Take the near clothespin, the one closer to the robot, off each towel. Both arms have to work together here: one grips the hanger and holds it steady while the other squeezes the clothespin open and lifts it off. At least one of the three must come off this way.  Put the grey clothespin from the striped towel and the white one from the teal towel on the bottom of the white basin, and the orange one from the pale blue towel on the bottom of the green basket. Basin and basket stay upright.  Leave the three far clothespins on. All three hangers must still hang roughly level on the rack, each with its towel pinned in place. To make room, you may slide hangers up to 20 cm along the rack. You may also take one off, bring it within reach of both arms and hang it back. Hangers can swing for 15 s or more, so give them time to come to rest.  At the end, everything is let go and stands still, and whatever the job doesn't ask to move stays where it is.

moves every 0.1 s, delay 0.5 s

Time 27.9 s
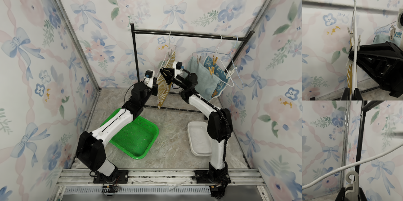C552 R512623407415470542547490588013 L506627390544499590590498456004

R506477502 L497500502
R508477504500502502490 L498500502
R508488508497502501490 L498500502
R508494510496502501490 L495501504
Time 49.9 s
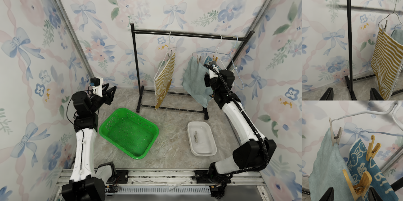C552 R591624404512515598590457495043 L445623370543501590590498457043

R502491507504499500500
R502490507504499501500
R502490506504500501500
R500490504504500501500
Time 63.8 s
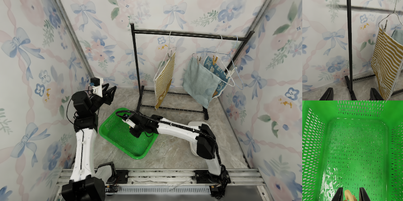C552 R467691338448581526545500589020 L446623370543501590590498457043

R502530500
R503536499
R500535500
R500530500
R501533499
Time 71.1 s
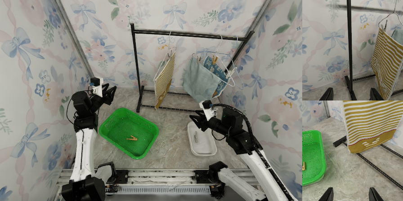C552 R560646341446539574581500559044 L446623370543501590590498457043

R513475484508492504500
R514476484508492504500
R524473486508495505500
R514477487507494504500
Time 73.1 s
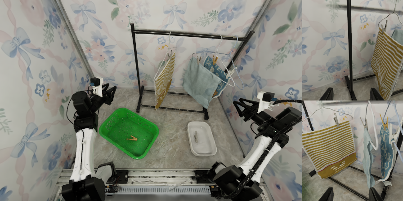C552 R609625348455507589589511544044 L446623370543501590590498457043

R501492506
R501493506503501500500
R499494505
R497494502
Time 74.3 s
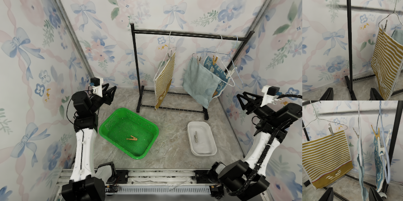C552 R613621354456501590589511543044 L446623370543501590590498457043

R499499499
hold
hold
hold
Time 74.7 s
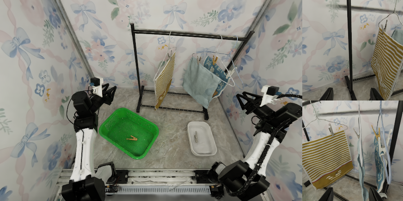C552 R613621354456501590590511543044 L446623370543501590590498457043

R501501510500501500493
R502502520500501499493
R504503527500501499495
R507501530501503498500
R506496527503504496500
R501490524504503494500
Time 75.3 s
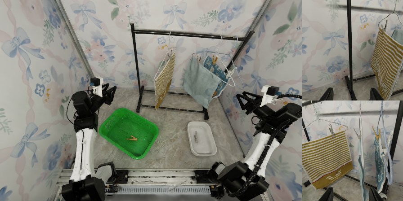C552 R612621354456500590590510543041 L446623370543501590590498457043

R498488521505503494500
R498488520504502494500
R500491513504502495500
R501491512503502496500
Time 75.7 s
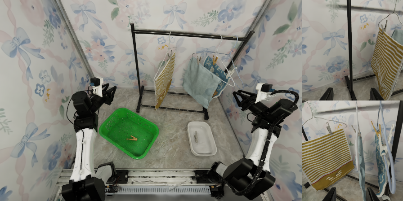C552 R612625363456502590589515543037 L446623370543501590590498457043

R500492511503502496500
R499491511503501496500
R499491511503501497500
R500491510503502497500
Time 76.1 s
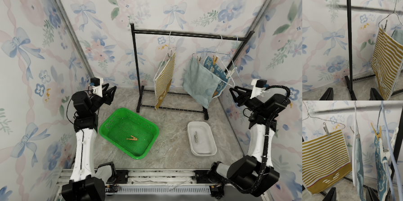C552 R610624369456502590589512543037 L446623370543501590590498457043

R499491510503501497500
R500491509503501497500
R500490509503501497500
R501491506503501497500
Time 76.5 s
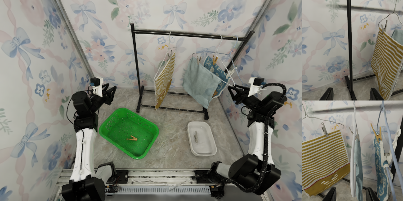C552 R609624372457503590590512542037 L446623370543501590590498457043

R501490504503501496500
R502490502503501496500
R502491502503500497500
R501492502503500497500
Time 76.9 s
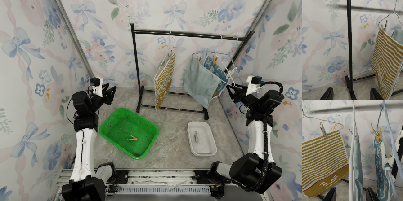C552 R608625374458503590590512542037 L446623370543501590590498457043

R501493502503500497500
R501493502503500497464
R501494501502500498464
R500497501501500499486
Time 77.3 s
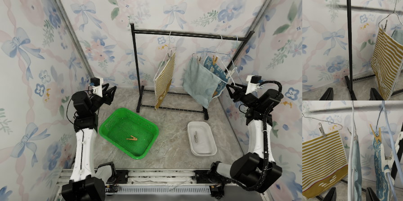C552 R608624374458503591590511541037 L446623370543501590590498457043

hold
R500498499
R499497499
R499498499
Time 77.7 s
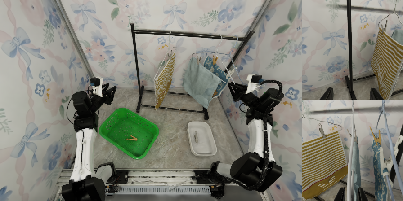C552 R608622375458502591591509542004 L446623370543501590590498457043

R499498499
R499498499
R499498499
R499498499
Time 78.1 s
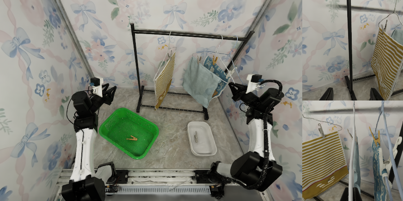C552 R608623375458502591591509541004 L446623370543501590590498457043

R499498499
R500498499
R500498499
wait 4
R497498499
R495495498500501500498
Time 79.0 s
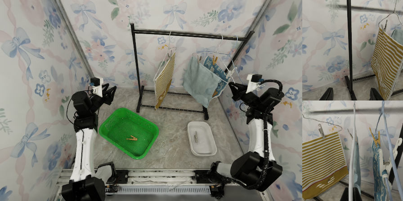C552 R608622375458502591591509541004 L446623370543501590590498457043

R488493497501504500498
R482491496501506499498
R476492495501509499498
R474498496500512500498
R473505499498515501498
R473513502497518502498
R474517505496521502498
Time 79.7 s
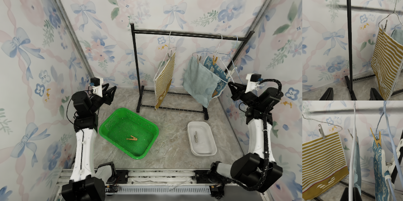C552 R605620375460502591591508540004 L446623370543501590590498457043

R475518506496523501498
R489516507496521500498
R491513507497523500498
R489511507498524499498
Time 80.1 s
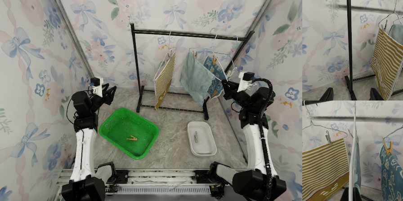C552 R590615372465499594594506535004 L446623370543501590590498457043

R486511506498521499498
R483509508499521499498
R483507510499523499498
R483502509501521500498
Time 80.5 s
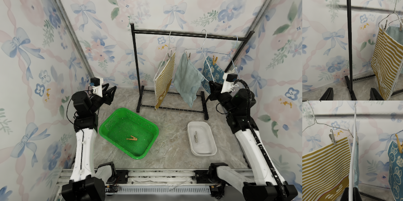C552 R578617372477501597597507522004 L446623370543501590590498457043

R480496508503521500498
R479497509503522500498
R482496508503520501498
R479496509503520501498
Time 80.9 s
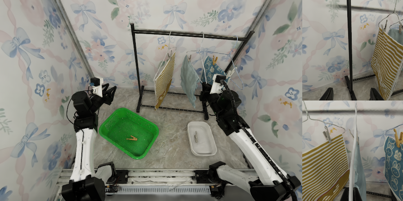C552 R567621372492505600600505508004 L446623370543501590590498457043

R478495508503521502498
R482495507503517502498
R479497507503517502498
R481498507503517502498
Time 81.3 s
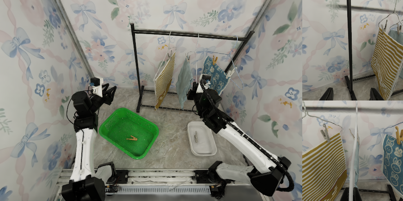C552 R555621374505505600600503494004 L446623370543501590590498457043

R483496506503515502498
R482501506502512501498
R486504505501512500498
R486503506501511501498
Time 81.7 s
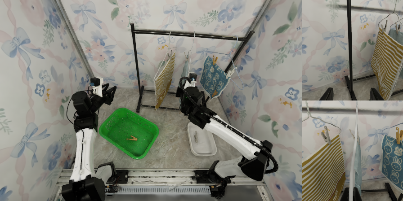C552 R546621376520504598598501480004 L446623370543501590590498457043

R489505505501508500498
R490507504500507500498
R491508504500506500498
R489507505500505500498
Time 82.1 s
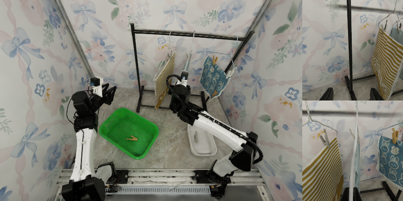C552 R539619378531502595595503469003 L446623370543501590590498457043

R488509505499504499498
R489510505499504499498
R489511505499503498498
R489513505499503498498
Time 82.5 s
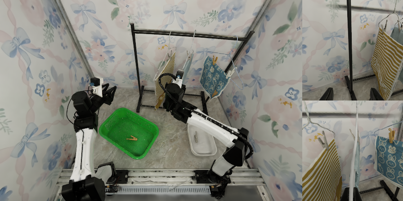C552 R536619379537501593593504463003 L446623370543501590590498457043

R491513505499502498498
R492511504
R494509503
R495508503
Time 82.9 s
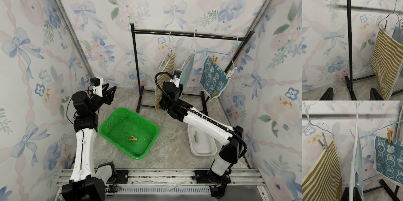C552 R534619380541500591591505459003 L446623370543501590590498457043

R494508503
R494508503
R494508503
R496506502499500499540
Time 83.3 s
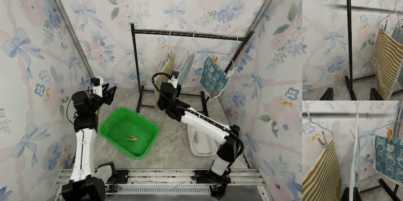C552 R533620380542500591591505458003 L446623370543501590590498457043

R498503501499500500540
R500501500499500500528
R500502501
R499506501
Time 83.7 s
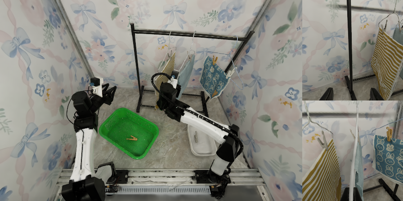C552 R532621381542500591590504458003 L446623370543501590590498457043

R499507501
R499505501
R500504501
R500502500
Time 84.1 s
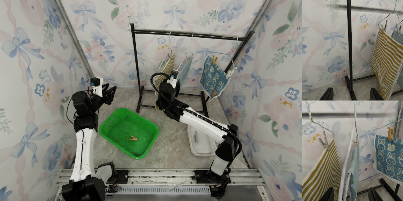C552 R532620381542500591590506458044 L446623370543501590590498457043

hold
hold
hold
hold
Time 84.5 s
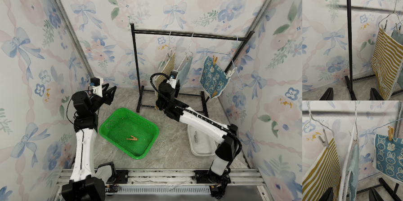C552 R531622381542501591591503458044 L446623370543501590590498457043

hold
hold
hold
hold
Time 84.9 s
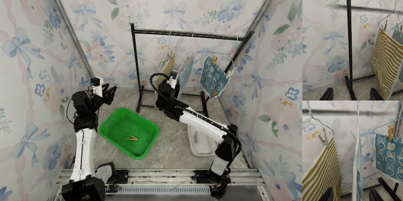C552 R531622381542501591591503458044 L446623370543501590590498457043

hold
hold
hold
hold
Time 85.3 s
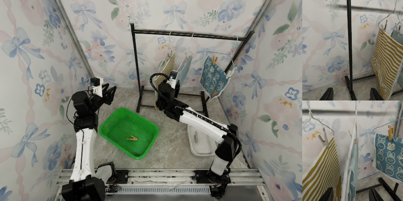C552 R531622381542501591591503458044 L446623370543501590590498457043

hold
hold
hold
hold
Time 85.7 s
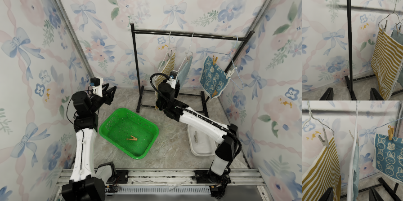C552 R531622381542501591591503458044 L446623370543501590590498457043

hold
hold
hold
hold
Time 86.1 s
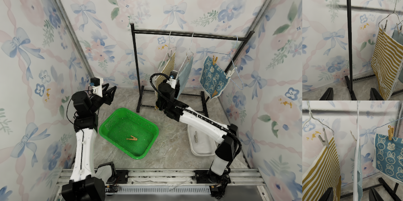C552 R531622381542501591591503458044 L446623370543501590590498457043

hold
hold
hold
hold
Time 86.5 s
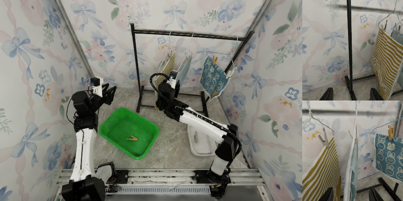C552 R531622381542501591591503458044 L446623370543501590590498457043

R493500487501495499500
R486500474501490498500
R484498466501488498500
R493487459503485500500
